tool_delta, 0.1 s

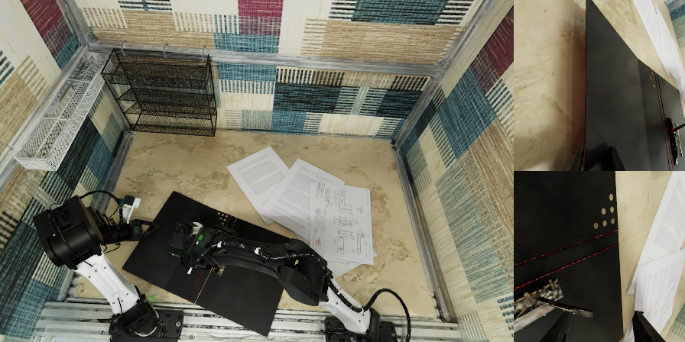R -71 885 356, 21 76 61, 39 -64 66, 50. L -325 943 415, 76 49 42, 62 -73 -28, 18. Camera 967, 2 82 57, 100 -3 0

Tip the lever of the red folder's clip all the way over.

R503506519505501500501 L500500500500500500496
